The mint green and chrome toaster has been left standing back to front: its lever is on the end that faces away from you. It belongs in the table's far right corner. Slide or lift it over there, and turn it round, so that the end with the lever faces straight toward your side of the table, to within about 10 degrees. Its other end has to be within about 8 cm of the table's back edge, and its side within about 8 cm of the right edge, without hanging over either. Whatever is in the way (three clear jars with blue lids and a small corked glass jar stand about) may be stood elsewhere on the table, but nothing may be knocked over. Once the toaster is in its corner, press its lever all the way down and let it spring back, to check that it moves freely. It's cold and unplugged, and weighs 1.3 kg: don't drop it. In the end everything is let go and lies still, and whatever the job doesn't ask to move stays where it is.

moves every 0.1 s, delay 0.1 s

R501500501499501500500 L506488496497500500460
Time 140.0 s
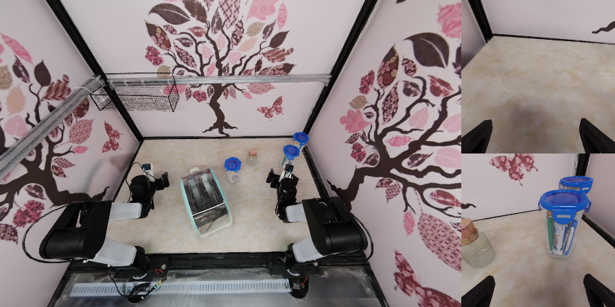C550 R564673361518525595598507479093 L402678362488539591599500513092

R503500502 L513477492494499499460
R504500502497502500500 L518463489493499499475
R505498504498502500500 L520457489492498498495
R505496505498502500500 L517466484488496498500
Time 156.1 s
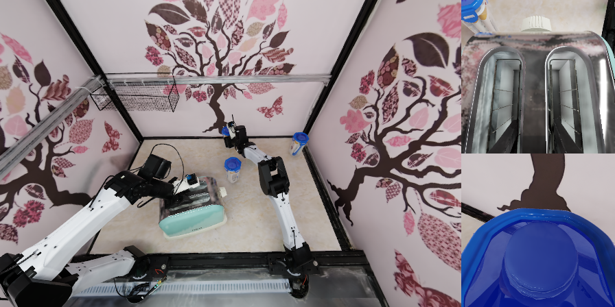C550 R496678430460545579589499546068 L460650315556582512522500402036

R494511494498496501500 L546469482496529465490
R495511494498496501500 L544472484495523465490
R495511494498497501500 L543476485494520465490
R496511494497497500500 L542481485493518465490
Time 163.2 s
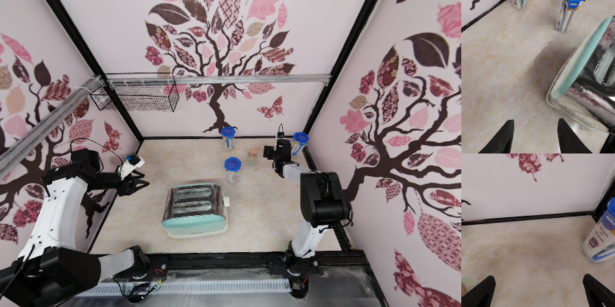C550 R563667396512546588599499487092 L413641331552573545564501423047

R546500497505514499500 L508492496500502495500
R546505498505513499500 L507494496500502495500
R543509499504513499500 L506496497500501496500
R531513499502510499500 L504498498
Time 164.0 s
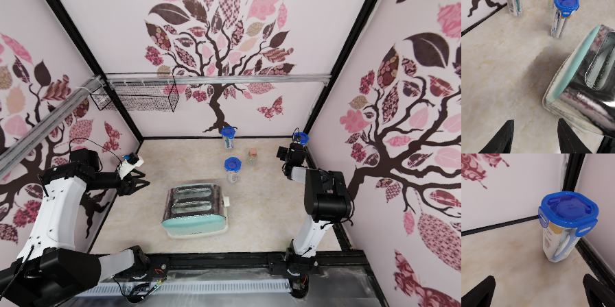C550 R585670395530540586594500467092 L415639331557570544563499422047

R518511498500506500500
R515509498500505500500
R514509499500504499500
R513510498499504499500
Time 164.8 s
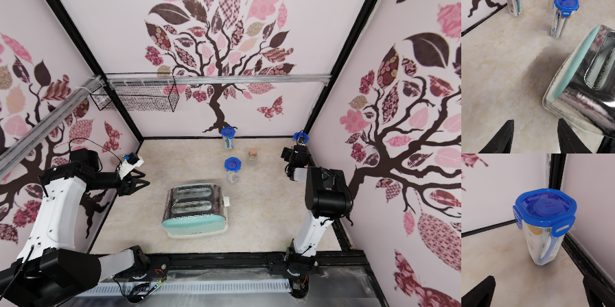C550 R593673395536539585592500460092 L415639330556570544563499422047

R505507498
R504507498
R505507498
R504507498
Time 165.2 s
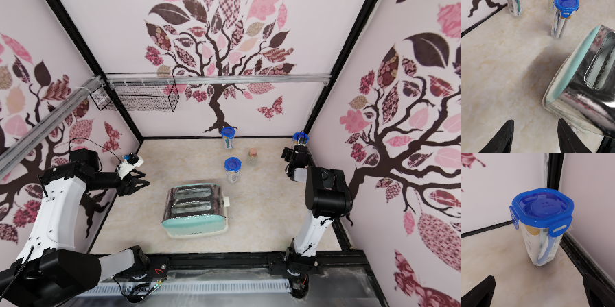C550 R593673395537538585592500460092 L415639330556570544563499422047

R504506498
R503504499
R502502499
hold
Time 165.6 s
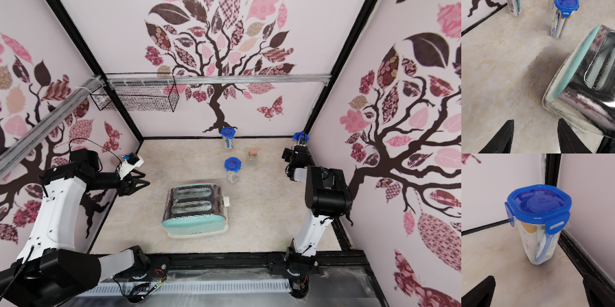C550 R594674395538539584591500459092 L415639330556570544563499422047

hold
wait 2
R504505510
R509510521
R514510533
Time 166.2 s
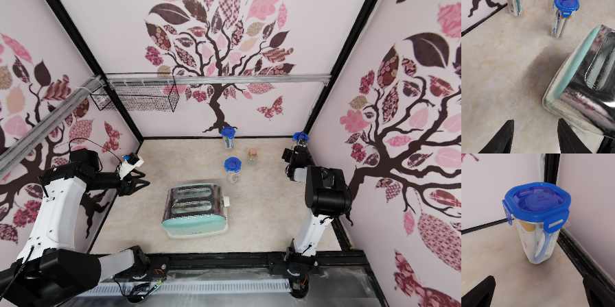C550 R595677396539541583591499458092 L415639330556570544563499422047

R515501538
R513494536
R506493525
R503496520
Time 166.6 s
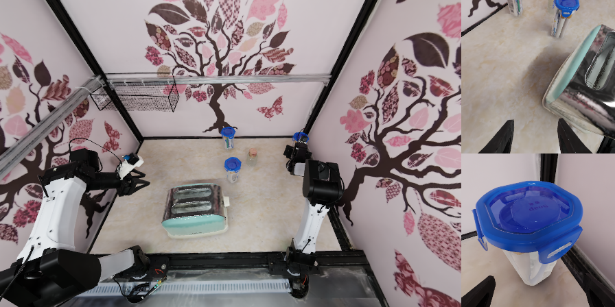C550 R601679405541539583590500456092 L415639330556570544563499422047

R502500517498497500500
R503500519498497500500
R503499517499497500500
R502499514499497499500
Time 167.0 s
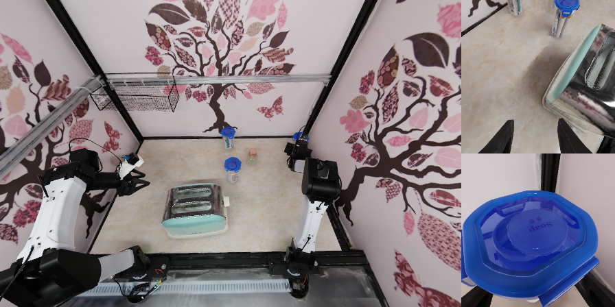C550 R603679410541539583590500456092 L415639330556570544563499422047

R500499513499497499500
R500498513499497499500
R500497513499497499500
R501496512499497499500
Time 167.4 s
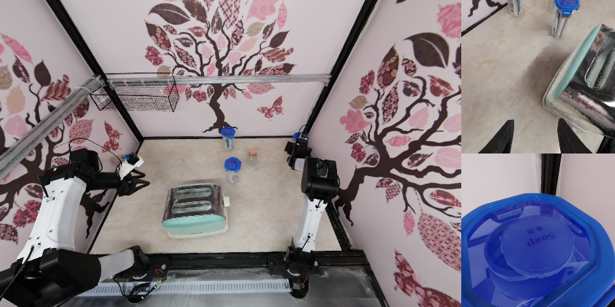C550 R604680413541539583590500456092 L415639330556570544563499422047

R500497509499497499500
R499497507499497499500
R497498506499497500500
R497497506499497499500
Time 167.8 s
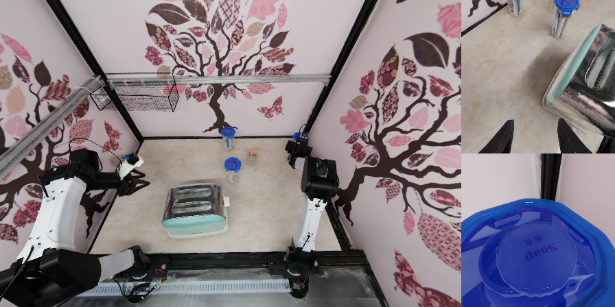C550 R605680414541539582590500455092 L415639330556570544563499422047

R497496506499497499500
R497496506499497499500
R497496505
R498499502
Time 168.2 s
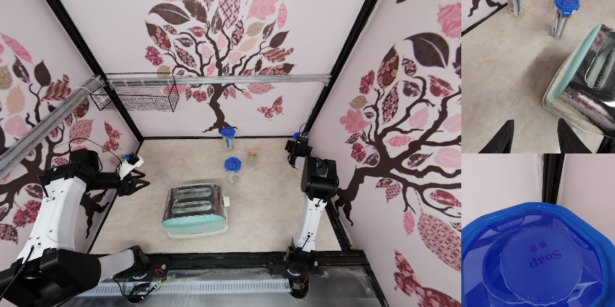C550 R604679415540539583590500457092 L415639330556570544563499422047

R498501500
hold
hold
hold
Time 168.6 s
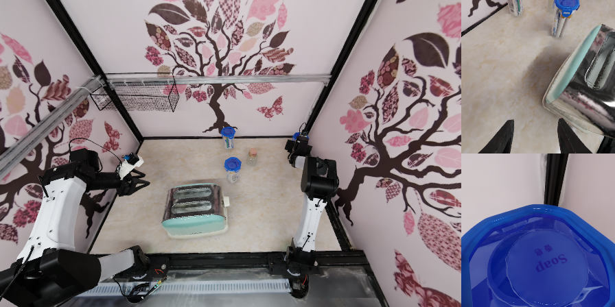C550 R604679416539540583591499458092 L415639330556570544563499422047

hold
R500500500501500500495
R500500500501500500495
R500500500501500500490
R500500500501500500490
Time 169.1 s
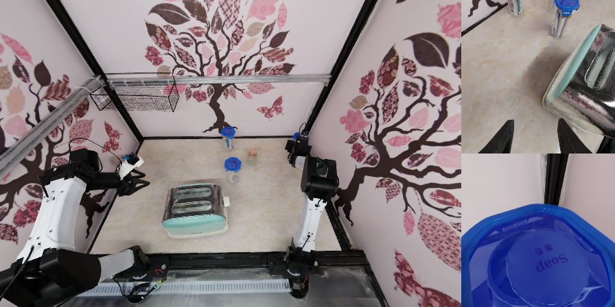C550 R604679416539540583591499458086 L415639330556570544563499422047

R500500500501500500490
R500500500500500500490
R500500500500500500490
R500500500500500500490
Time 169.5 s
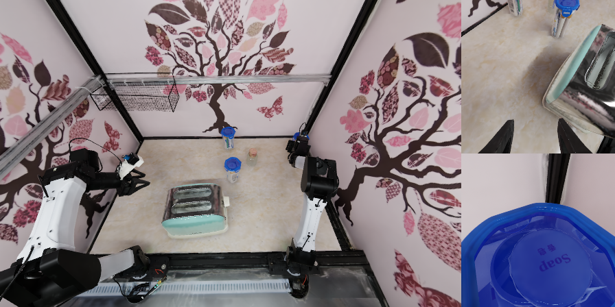C550 R604679416538540583591499459076 L415639330556570544563499422047

R500500500500500500495
R500500500500500500495
R499489500500500500495
R498477500500499500505
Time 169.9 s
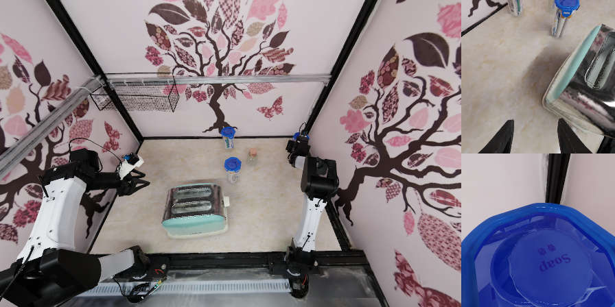C550 R604679416538540583591499459076 L415639330556570544563499422047

R484473504500491500500
R471469507500484500500
R460470509501477500500
R452470511502473501500
R445471514503470501500
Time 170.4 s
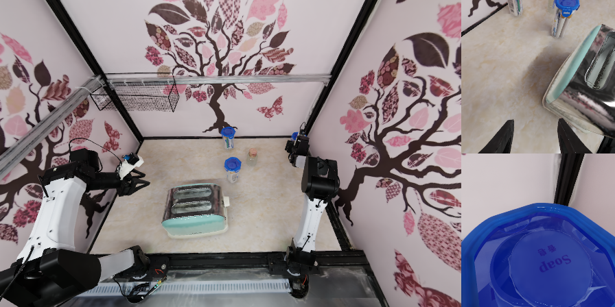C550 R599679417527543586596498471076 L415639330556570544563499422047

R441470514504469501500
R437470515504468501500
R437470515504467501500
R438470515505468501500
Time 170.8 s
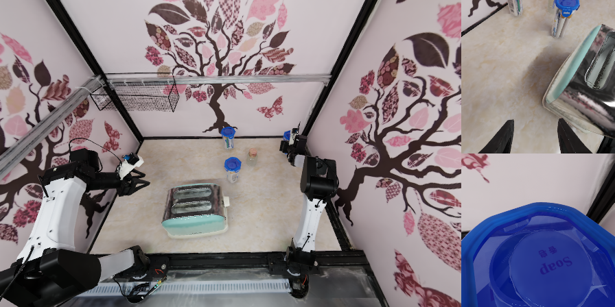C550 R587679419507544589600500493076 L415639330556570544563499422047

R441471516506468500500
R445471517507469500500
R447471517507470500500
R446472516507470501500
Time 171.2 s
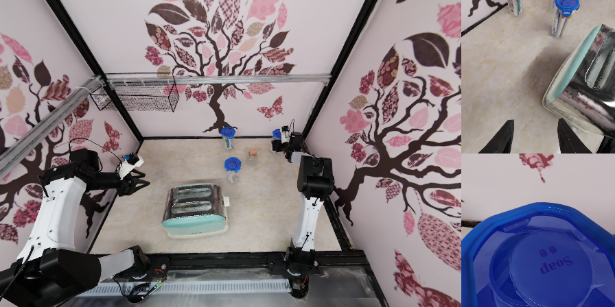C550 R571679423480546587598502521076 L415639330556570544563499422047

R444471515508470501500
R442473513507470501500
R441474512507470501500
R454472508507476501500
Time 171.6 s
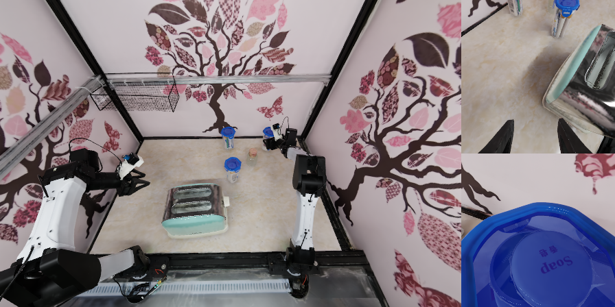C550 R555679428456544578588504548076 L415639330556570544563499422047

R457473507507478501500
R460475506506480501500
R462476508506482501500
R465477506506484502500
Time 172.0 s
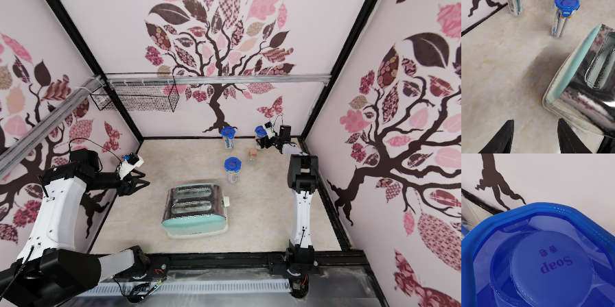C550 R546679430444544571580503561076 L415639330556570544563499422047

R472483501505487502500
R479487500505490502500
R485490499504492502500
R487492500503493502500
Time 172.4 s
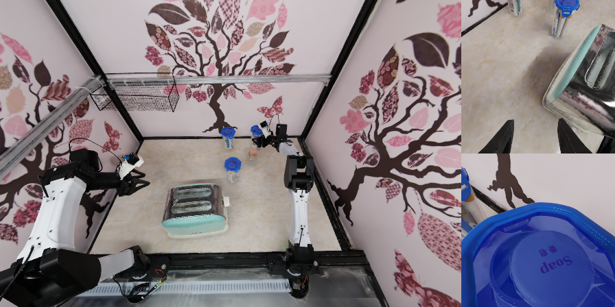C550 R540679432438542567574502567076 L415639330556570544563499422047

R487495500503493502500
R488497499502494502500
R488500499501495502500
R487502498501495502500
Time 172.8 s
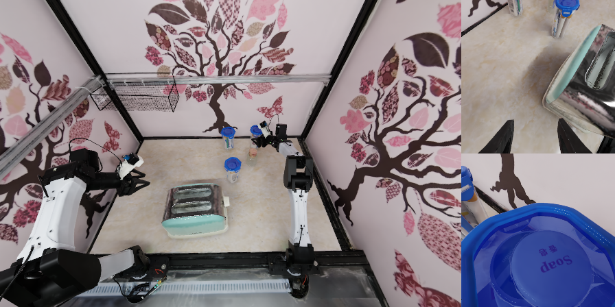C550 R539679432437541566572501569076 L415639330556570544563499422047

R488502498500495502500
R489502498500496501500
R489502497499496501500
R490502497499496501500
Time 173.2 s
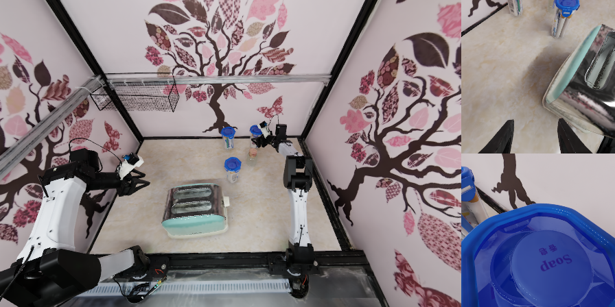C550 R539679433436539566571500570076 L415639330556570544563499422047

R489502497499496501500
R490502497499497501500
R490502497499497501500
R491502497499497501500
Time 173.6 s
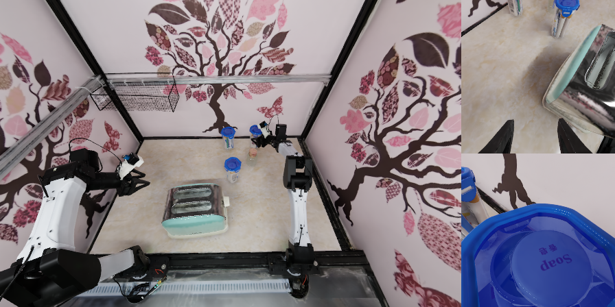C550 R538679433435539565571500571076 L415639330556570544563499422047

R492502497
R495502497
R498502497
R500502498
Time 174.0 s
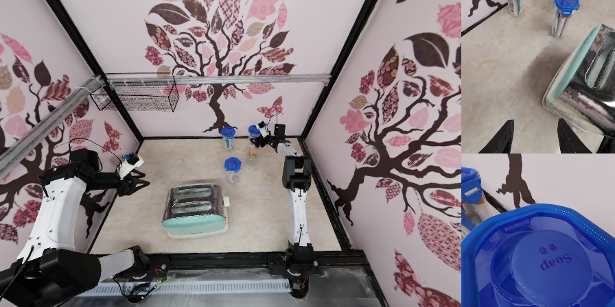C550 R536679432433538564569500572076 L415639330556570544563499422047

R501502498
R501502498
R501502499
R501502499
R501502499
R501502499
R501502499
R501502499
R501502499
R501502499
R501501499
R501502499
R501501499
R501502499499501500517
R501501499499501500517
R501500500499501500511
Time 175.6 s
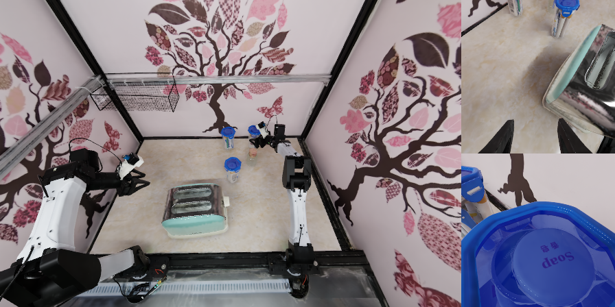C550 R535681431432540562568503573091 L415639330556570544563499422047

R502493504
R503491506504501499500
R502490506504501499500
R512484497504501499500
R521479488504501499500
R528473479504501499500
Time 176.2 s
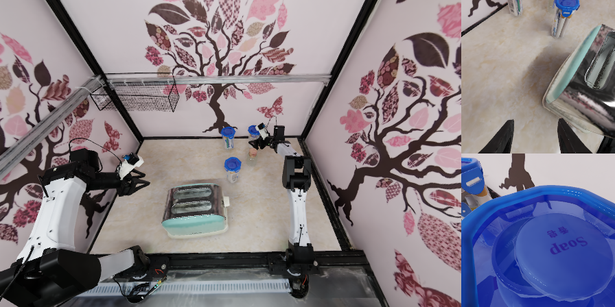C550 R536683430432541561568505573091 L415639330556570544563499422047

R534459474505500499500
R535447475508499499500
R525450483509498498500
R518447473506496496500
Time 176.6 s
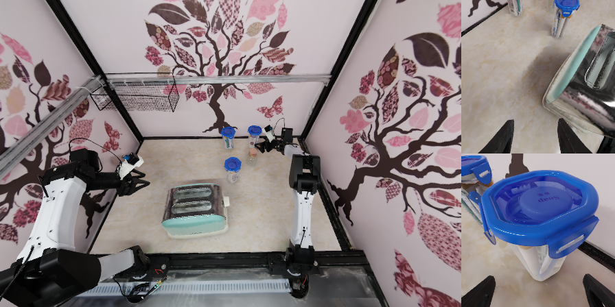C550 R547677422434542562570506571092 L415639330556570544563499422047

R514447461501495494500
R505446445497492492500
R496442438497490491500
R489455440497490492500
